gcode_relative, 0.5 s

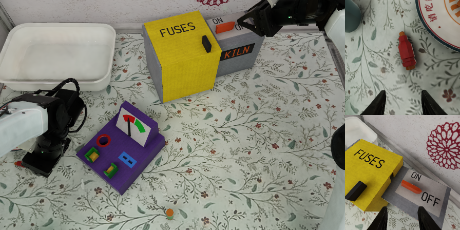R 553 -190 247, 55 61 -58, 74 -67 0, 39. L 242 336 45, -10 47 -88, 93 -26 -25, 46. Camera 15 5 708, 49 -1 -87, -1 -100 0

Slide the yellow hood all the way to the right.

T1 G91 G1 X0.0 Y0.0 Z0.0 A0.0 B0.0 C0.0 S39.6
T2 G91 G1 X-0.2 Y1.7 Z-8.2 A4.6 B-9.5 C8.2 S46.8
